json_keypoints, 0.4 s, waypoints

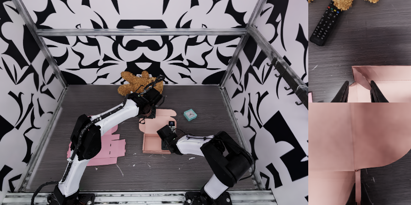R 289 -157 17, 50 -3 -87, -5 -100 1, 5. L 412 -26 122, 46 -2 -89, -7 -100 -1, 35. Camera -120 -52 878, 63 -2 -78, -1 -100 1
{"right": {"points": [228.7, -152.5, 121.1, 289.3, -144.2, 17.1, 288.1, -169.0, 17.4]}, "left": {"points": [356.2, -23.4, 228.9, 409.7, -53.6, 122.2, 413.5, 1.2, 122.8]}}

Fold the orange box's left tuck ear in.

{"right": {"points": [228.7, -152.6, 121.1, 289.3, -146.8, 17.2, 288.3, -166.8, 17.4]}, "left": {"points": [350.8, -19.8, 233.7, 405.1, -45.4, 126.4, 407.7, 8.1, 128.3]}}
